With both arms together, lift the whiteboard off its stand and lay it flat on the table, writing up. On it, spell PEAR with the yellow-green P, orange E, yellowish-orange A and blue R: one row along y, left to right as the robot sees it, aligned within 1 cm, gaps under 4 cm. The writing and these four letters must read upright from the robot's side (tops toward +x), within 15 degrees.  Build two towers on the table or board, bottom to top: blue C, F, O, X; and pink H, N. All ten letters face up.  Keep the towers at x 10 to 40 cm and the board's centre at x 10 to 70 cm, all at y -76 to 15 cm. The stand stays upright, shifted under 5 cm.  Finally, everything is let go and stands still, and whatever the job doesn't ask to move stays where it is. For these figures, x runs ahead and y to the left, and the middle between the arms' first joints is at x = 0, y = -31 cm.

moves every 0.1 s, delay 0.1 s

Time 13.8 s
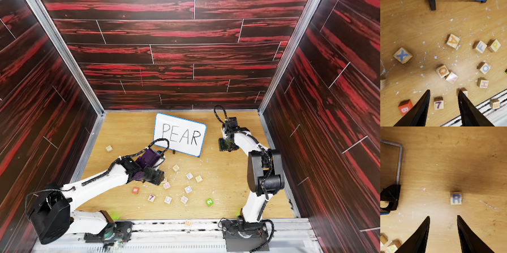C552 R548710371492595530599505510048 L459705328527593525590485460047

R480468518527502508505 L507480538516509481500
R482470515525502507500 L507482534514508482500
R480466516526501508500 L507479536516508481500
R480464518528502509500 L509476539517509480500
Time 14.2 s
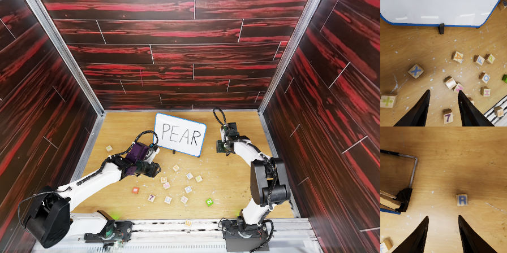C552 R543707370488587547599509509052 L455703339540585534587477456047

R482466517526502508500 L508478535516508482500
R481464516527502508500 L507477538517509482500
R481461518529502509500 L507478539518510481500
R484462516526502508500 L506482535516509483500
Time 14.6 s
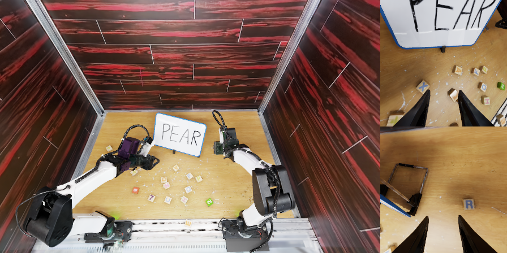C552 R539705370484579559599513509052 L453698349551575543583472452047

R484460516528503508500 L506480536517509483500
R484457517530503509500 L507476538519509482500
R486460514527503508500 L506477535517508484500
R485457515529503509500 L505475537519508483500
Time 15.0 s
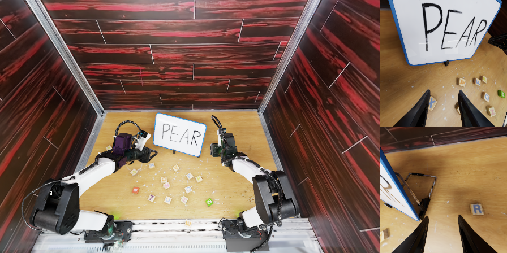C552 R534703370479566573598518512052 L449696361561561551578467447047

R484453516531504510500 L504472540521509482500
R486456514528503509500 L504472536520508484500
R485454513529504510500 L502470539521507483500
R485451513531504511500 L503464543523508482500
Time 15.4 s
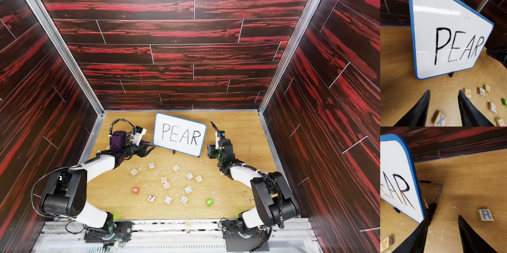C552 R529699371476551583597522514052 L447696370568547556573463442047

R486456511528503510500 L503465540522507483500
R486459510527503510500 L501466540522506483500
R488461509527504510500 L502466535522507484500
R487463507526503510500 L500467535522506485500
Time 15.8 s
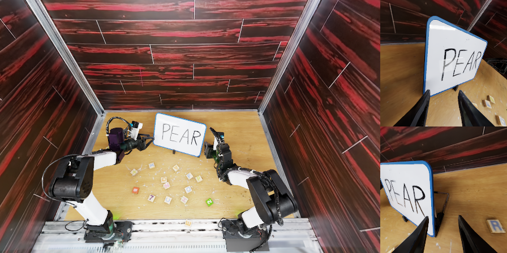C552 R525695371474533591595525518052 L445693382574529561567462437047

R491465506522503509500 L501470525518506488500
R493463506521503509500 L502472520517506490500
R494464505520503508500 L503475516516506491500
R493469503518503507500 L502479516514505492500
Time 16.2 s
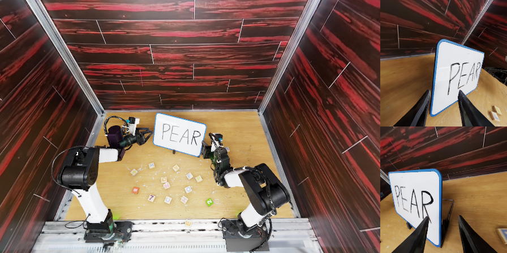C552 R522692372473520594594527521052 L443689390576515563563463432047

R494473502516503507500 L502484513512505493500
R495473502515502507500 L502484511511505494500
R497474502514502506500 L502484510511505495500
R497475501513502506500 L502486509510504495500
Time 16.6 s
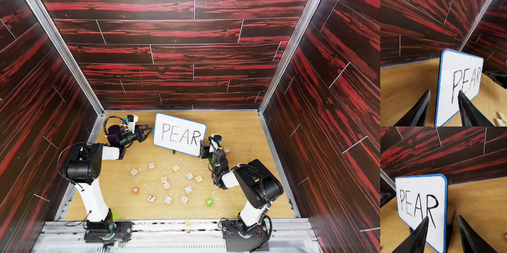C552 R520691372473512596593528522052 L442688394577508563561463430047

R496476500513502506500 L502488509510504495500
R497478500512502505500 L502489507509504496500
R498480500510502505500 L503490504507504497500
R500480500509502504500 L503490501507504498500
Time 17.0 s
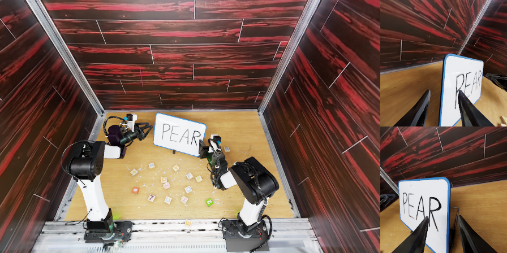C552 R519690373474507596593529523052 L442687396577503564560464429047

R500481500508502504500 L504490501506504499500
R500483500507501503500 L504492501506504499500
R500485500506501503500 L504493501505504499500
R500487500505501502500 L503495500504503500500
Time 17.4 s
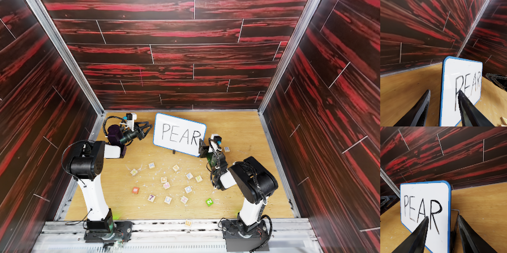C552 R519688373474503597592530524052 L442685397578500563559465427047

R500490500503501502500 L502498499503502500500
R500494500 L501498499
R500496500
R500496500
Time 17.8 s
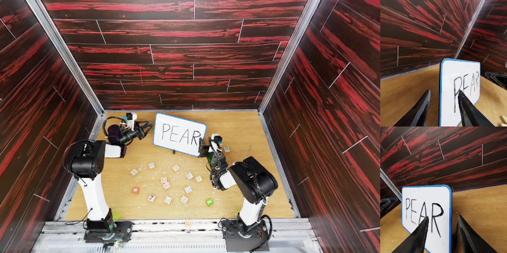C552 R519686373475501597592530524052 L443685396579499561557467425047

R500497500
R500497500
R499497500
R499497500
R500498500
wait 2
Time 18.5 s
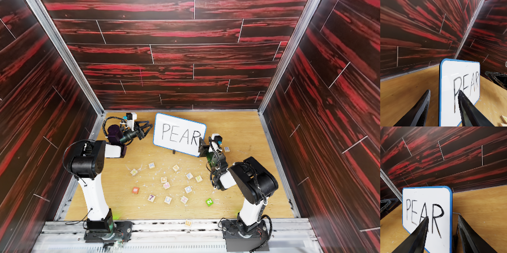C552 R519685373475500597592531524052 L443684396579498561557468425047

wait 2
R500503508501499500500 L506501505
R500505516501499501500 L512501509500499502500
R498506524501498502500 L519501512
R496508529501498502500 L523503514500498503500
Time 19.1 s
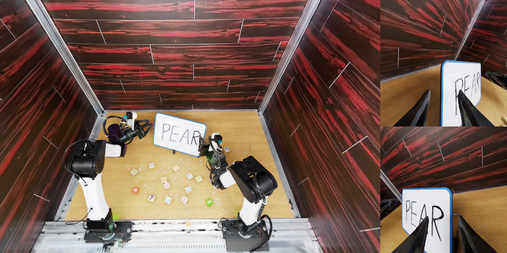C552 R519685376476499597592531523052 L444683399579498561558469425047

R493506526501497502500 L524505514499499503500
R492504524501497501500 L520506515499498502500
R493503518 L514506513499498502500
R494506515 L511505510
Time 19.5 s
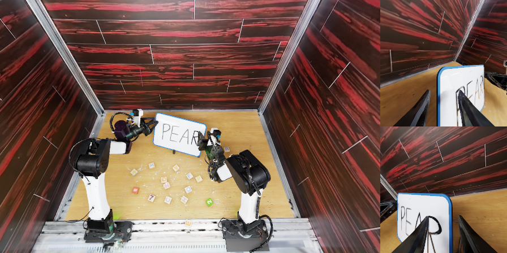C552 R517685383475496597591533525052 L450683402579499561558470424047

R496511509498498499500 L508505506
R497514506496498498500 L506504503
R499514504496499498500 L504504501
R499513504497499498500 L503503501
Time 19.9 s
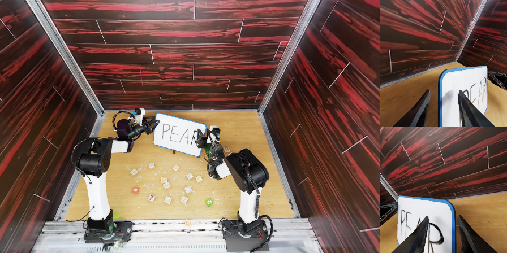C552 R516684385474496597591533526052 L452684404579500562559470425047

R499511504498499499496 L504503500
R499510504 L504503500
R499509503498499499494 L503501500500500500494
R499505501 L501501500500500500494
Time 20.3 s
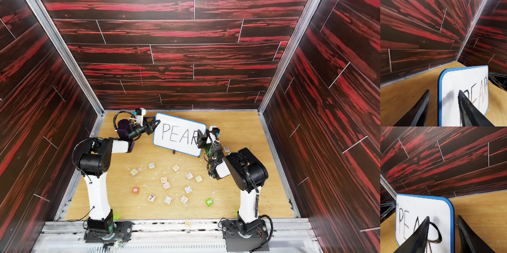C552 R516686386474497596591533526048 L453685404578500562559470425046

R499502501499499500495 L499500500500500500493
hold
R500502500500500500487 L499499500500500500488
R500502500500500500489 L500499500500500500489
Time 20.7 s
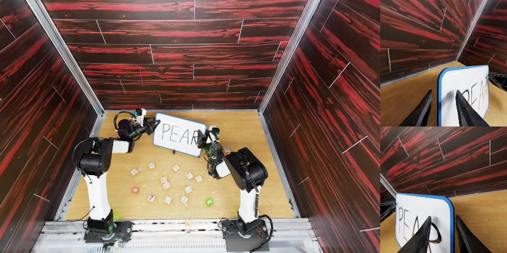C552 R516687386473498596591533526038 L453685404578501562559470425034

R500501500500500500484 L500499500500500500484
R501501500500501500489 L500500500500500500489
R501502500500501499486 L500500500500500500487
R503502500500502498486 L500499500500500500487
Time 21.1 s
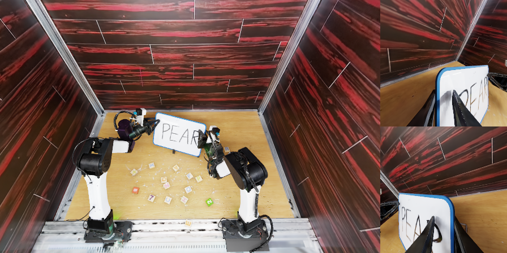C552 R516686386471497596589535528031 L453685404579501562559470425026

R500499502500503497487 L503497499500500500488
R496495503500503497490 L508494498
R494483505500503497490 L509482499
R493471506500503497490 L511469499
R494456506500503497490 L512454500
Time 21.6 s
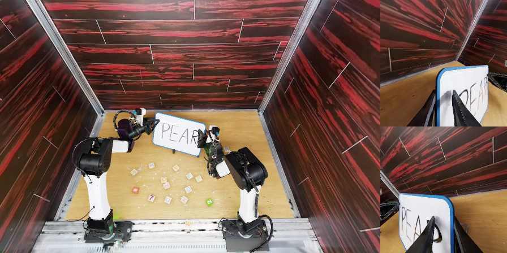C552 R515686387471499596589535528031 L452685405578502562559467426026

R496444505502503498490 L513440499
R496451503503503498490 L513445497505500500490
R497466502504503498490 L514460495505500500490
R497482500502503498490 L515477494504500500490
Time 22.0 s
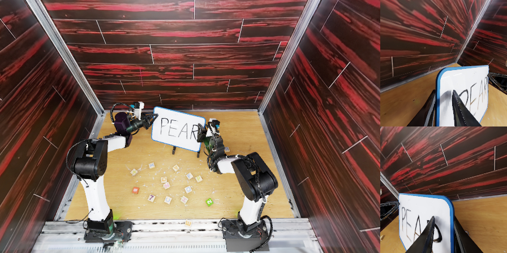C552 R514674388471499596590535528031 L451674406578502563560467427026

R497488500502503498490 L515484494503500500490
R497487500503503498490 L515482494504500500490
R497485500503503498490 L515481494505501500490
R497485500503503498490 L515480494505500500490
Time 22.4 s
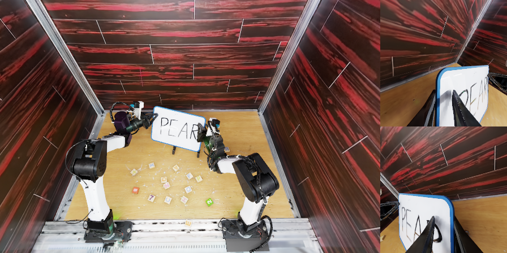C552 R514675388471501596589536527031 L451675406578504563560466427026

R497484500504503498490 L515480494505500500490
R498484500504503498490 L515479494506501500490
R497483500504503498490 L515478494506501500490
R497483500504503498490 L515478495506501500490
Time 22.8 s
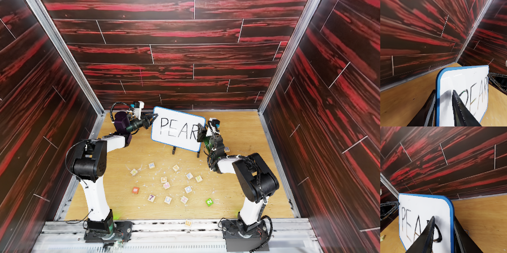C552 R514676388471501596589536527031 L451675406578504563560466428026

R506483495501502498490 L523479487502499500490
R515482489497501498490 L532480480499498500490
R527483483494499498490 L542482471496497501490
R534487478492499499490 L549485465494496501490
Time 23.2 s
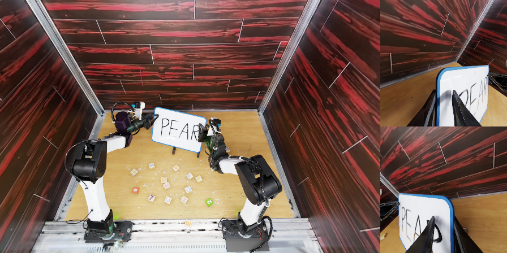C552 R517675387470505595589537526031 L454675405577507563561463430026

R528492481493499499490 L544489470494497502490
R526500481491499499490 L542498470493497502490
R528505481490498500490 L543503469492496502490
R525505481491498500490 L541503469493496502490
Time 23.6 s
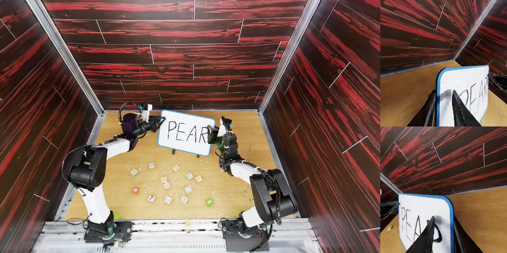C552 R528673382467514594588540525031 L464675397575513564563457435026

R526504480492498500490 L542501469493496502490
R526503480492498500490 L542500468494496503490
R523503482493498500490 L539500470495496502490
R524505481493497499490 L539502470495496502490
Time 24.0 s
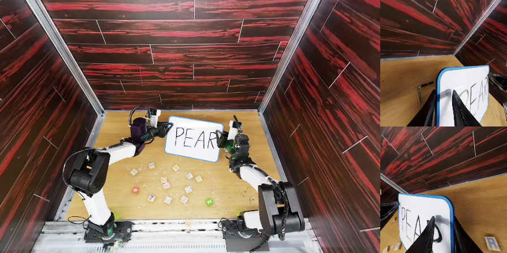C552 R538677376465524590587545522031 L474679390573522564565451442026

R525506481493497499490 L540505469494496502490
R522506482494497499490 L537503471495496502490
R521506482494497499490 L537504470495496502490
R522508482494496499490 L537506469494495503490
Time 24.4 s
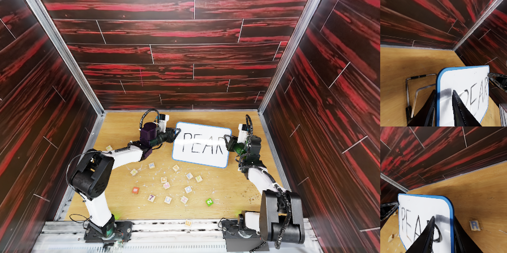C552 R549682371463534586586549518031 L485684383571530563567446450026

R519506483495496499490 L535504471495496502490
R520507483495496499490 L536506471495495502490
R521507484495495498490 L537508471494495502490
R519505486496495498490 L534507474495495501490
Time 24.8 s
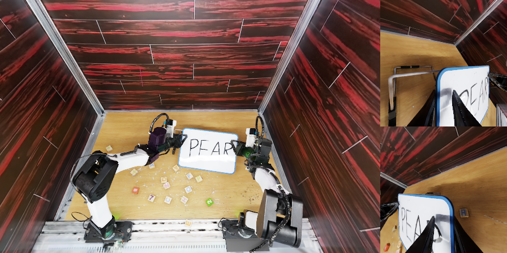C552 R559687365459541581584553515031 L494689375569538562570444457026

R519507488495495498490 L535510475494495501490
R521511489494495498490 L537514476493495501490
R519510490494495498490 L535513478493496501490
R520513489493495498490 L536516477492495501490
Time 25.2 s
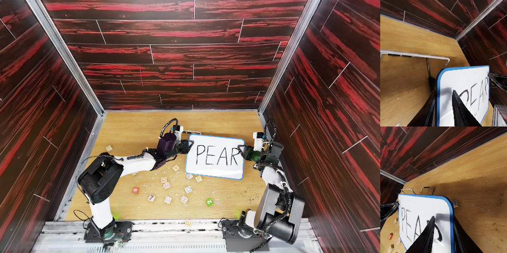C552 R566692361457547577583555513031 L501693370566543561572442463026

R520514489492494498490 L536518475491495501490
R517513490493494498490 L533517477492495501490
R517517489491494498490 L533521475490495502490
R517520487489493498490 L533524474488494502490
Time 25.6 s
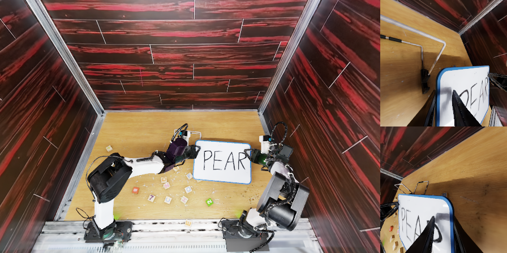C552 R576699357454554570582557510031 L511700364564550558574439472026

R515518489490494499490 L531521476489495502490
R513523488489493499490 L529526475487494502490
R511527488487492499490 L528529473486494502490
R507522490489492499490 L524525477488494502490
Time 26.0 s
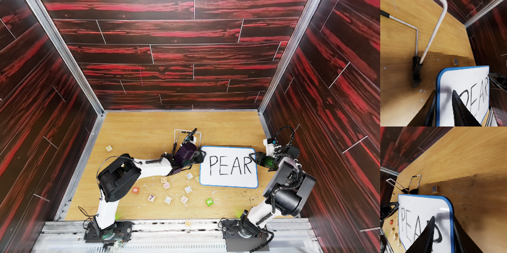C552 R583706355451560563581559506031 L518707359561557555576437481026

R503526491488492499490 L520528478487494502490
R501528491488492499490 L517530479487494502490
R497530494491493499490 L514532484491495502490
R494530494495494498490 L510532487494496502490
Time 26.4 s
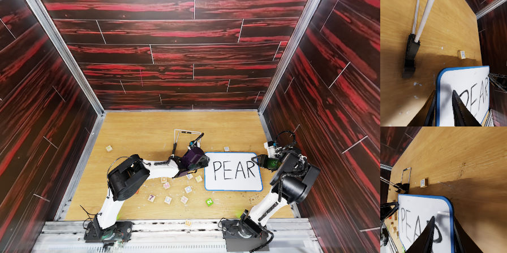C552 R588717353447568552580561502031 L523718354558566549577437493026

R491520495498495498490 L507526490498497501490
R490512496500496498490 L506522492
R489508497500496499490 L505521493
R488510496500496499490 L504526492
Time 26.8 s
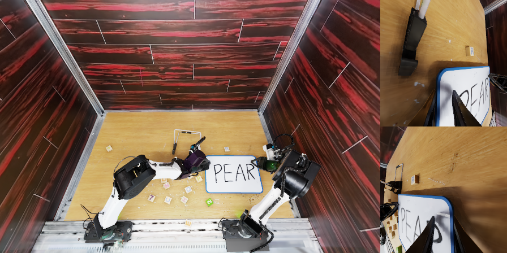C552 R589722353448568551580560501031 L524722354558566549577436495026

R487512495499495499490 L504530490
R486515493498495499490 L503535488498499502490
R485514492497495499490 L502535487496500503490
R500500500500500500490 L500500500500500500490
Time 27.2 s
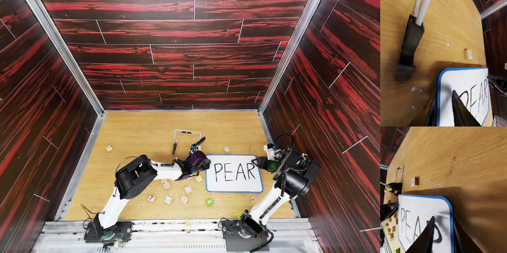C552 R590722354448567553580560501031 L524722356558563552576436494026

R500500500 L500500500
L499501498
L499501498
L499501498
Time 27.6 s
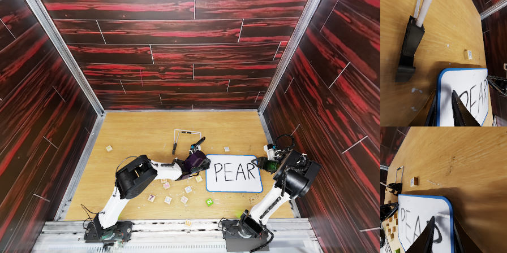C552 R590722354448567553579561501031 L524722356558563552576435494025

L499501498
R499499500500499499514 L499500498499500501514
R500498500500499499505 L498499498499500501505
R501497500500499499509 L496499498499500501509
R504498499 L492500498
